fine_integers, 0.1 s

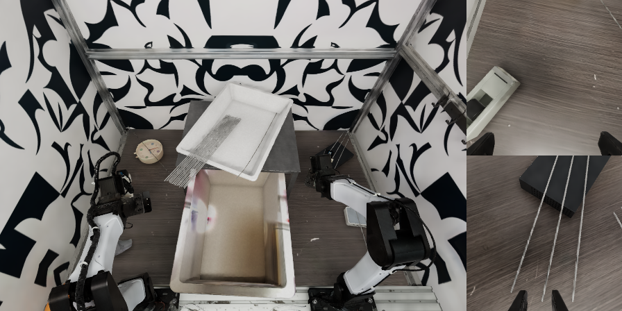R 411 -304 82, 59 -27 -76, -38 -93 4, 23. L 288 383 117, 55 11 -83, 22 -98 1, 91. Camera -106 48 903, 61 -1 -79, 0 -100 1
41127,-30392,8187,27567,-5211,9956,2259,28753,38307,11660,-29339,-3281,-9061,9080

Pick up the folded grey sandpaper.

40696,-29459,7567,28546,-7362,6600,2074,23626,39355,11124,-30575,-3313,-5117,9080
